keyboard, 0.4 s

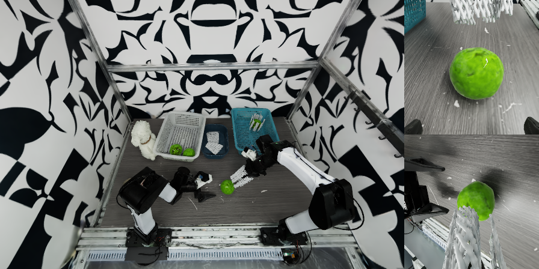R 196 763 364, -57 81 -10, 81 58 11, 0. L 46 856 346, 93 34 13, 14 0 -99, 90. Camera 907, 0 78 63, 100 0 0

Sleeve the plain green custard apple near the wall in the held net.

R> a5 f11 w6 k10 e14 l1 L> d31 f13 w1
